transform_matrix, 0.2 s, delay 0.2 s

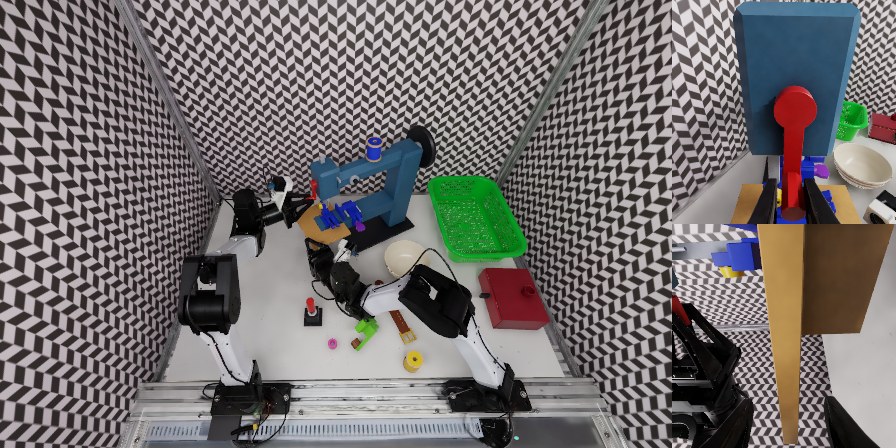R 379 161 153, 83 56 1, 0 1 -100, 56. L 471 159 266, 46 -89 0, -89 -46 2, 18. Camera -120 72 884, 63 1 -78, -1 -100 -2
right matrix: 0.560 0.001 0.828 0.379 -0.828 0.013 0.560 0.161 -0.010 -1.000 0.008 0.153; gripper: 0.056
left matrix: 0.015 -0.888 0.459 0.471 0.010 -0.459 -0.889 0.159 1.000 0.018 0.002 0.266; gripper: 0.018

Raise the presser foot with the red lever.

right matrix: 0.560 0.000 0.828 0.379 -0.828 0.015 0.560 0.161 -0.013 -1.000 0.008 0.153; gripper: 0.055
left matrix: 0.321 -0.827 0.461 0.453 0.163 -0.431 -0.887 0.150 0.933 0.360 -0.003 0.270; gripper: 0.017
